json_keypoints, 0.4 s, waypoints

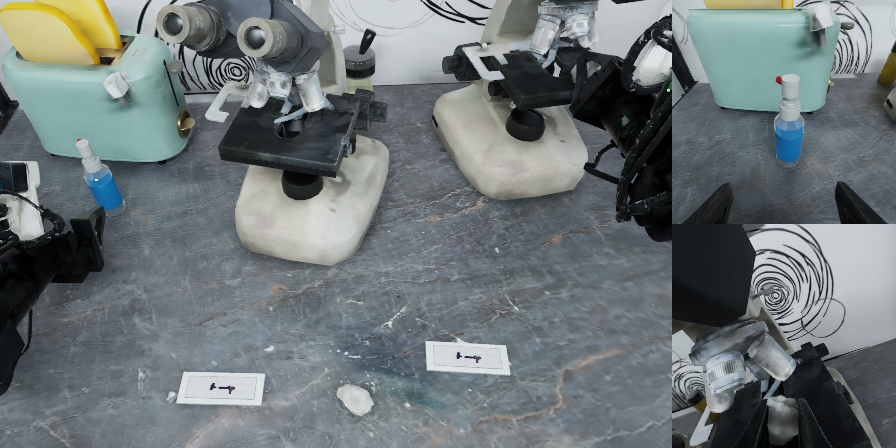R 486 -319 206, 100 5 -1, 4 -90 -43, 23. L 393 327 76, 97 -7 -23, -7 -100 1, 72. Camera -59 3 553, 66 -1 -75, -4 -100 -2
{"right": {"points": [365.7, -324.5, 207.0, 484.7, -299.3, 215.0, 486.4, -337.9, 196.8]}, "left": {"points": [276.3, 335.9, 103.0, 389.6, 281.6, 75.9, 396.2, 373.0, 75.4]}}

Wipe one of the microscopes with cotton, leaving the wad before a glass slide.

{"right": {"points": [368.9, -361.1, 208.4, 488.5, -341.0, 209.6, 488.9, -372.3, 194.9]}, "left": {"points": [276.3, 336.1, 102.4, 389.4, 281.5, 75.7, 396.2, 372.8, 74.8]}}
